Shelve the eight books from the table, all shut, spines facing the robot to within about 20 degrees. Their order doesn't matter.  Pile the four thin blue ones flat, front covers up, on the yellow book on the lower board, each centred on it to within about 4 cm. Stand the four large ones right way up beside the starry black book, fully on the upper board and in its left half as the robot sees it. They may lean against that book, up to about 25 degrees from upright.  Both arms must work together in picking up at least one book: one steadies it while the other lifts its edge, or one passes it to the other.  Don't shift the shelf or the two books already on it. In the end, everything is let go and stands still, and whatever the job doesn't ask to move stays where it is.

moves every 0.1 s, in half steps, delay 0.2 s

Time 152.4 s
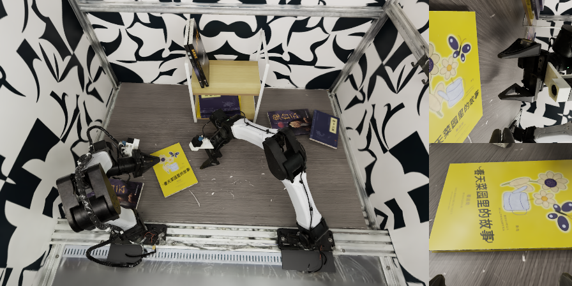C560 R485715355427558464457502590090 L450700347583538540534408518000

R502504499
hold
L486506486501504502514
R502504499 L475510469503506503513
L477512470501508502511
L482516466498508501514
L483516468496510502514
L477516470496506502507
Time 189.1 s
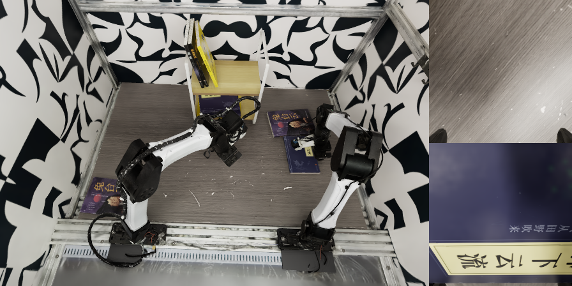C560 R619725371524597499499501600089 L516702355524595520564500423090

R401516475492476512500
R403516473492476512500
R405516469492476512500
R407516469492476512500
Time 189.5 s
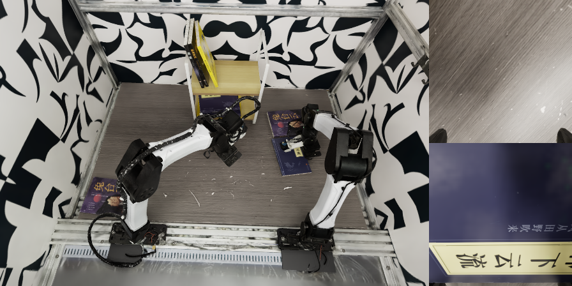C560 R607725372524597502487501599089 L516702355524595520564500423090

R408516466491476510500
R408516464491474510500
R410516459491474510500
R411516456491476510500
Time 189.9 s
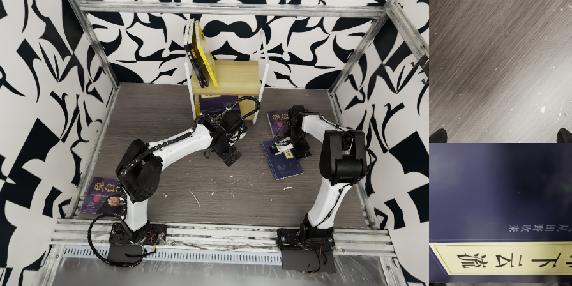C560 R594725371524597505475501597089 L516702355524595520564500423090

R424514457489478511500
R433514458489480509500
R455514464489488509500
R471514466490492508500
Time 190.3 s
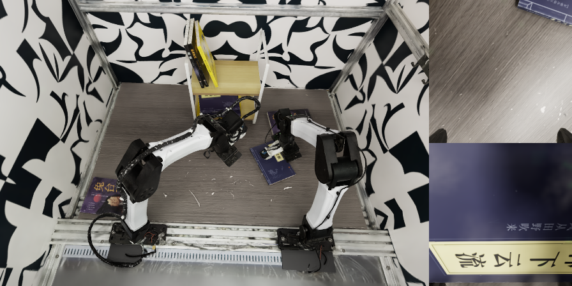C560 R583725369523597508463501593089 L516702355524595520564500423090

R483514464488496507500
R490514461487496505500
R500496463486498503500
R507476465486502503500
